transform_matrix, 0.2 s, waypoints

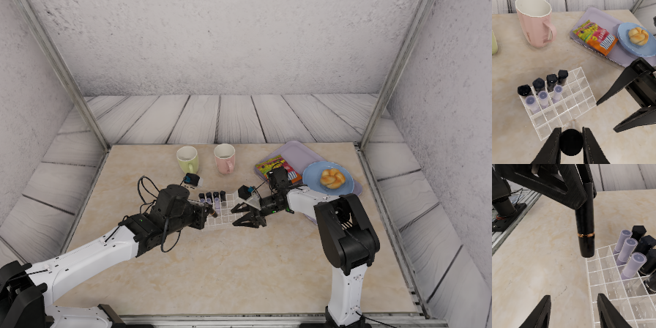R 319 -24 110, -14 91 -38, 99 11 -8, 45. L 317 67 172, 66 -45 -60, -39 -89 24, 19. Camera -129 -57 884, 66 0 -75, 0 -100 0
right matrix: 0.033 0.990 -0.135 0.319 0.390 0.112 0.914 -0.024 0.920 -0.083 -0.382 0.110; gripper: 0.045
left matrix: 0.642 -0.391 0.660 0.317 -0.079 -0.890 -0.450 0.067 0.762 0.237 -0.602 0.172; gripper: 0.019

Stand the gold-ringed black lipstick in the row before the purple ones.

right matrix: 0.058 0.997 -0.057 0.310 0.362 0.033 0.931 -0.083 0.930 -0.074 -0.359 0.118; gripper: 0.046
left matrix: 0.640 -0.143 0.755 0.342 0.018 -0.979 -0.201 0.096 0.768 0.143 -0.625 0.191; gripper: 0.006
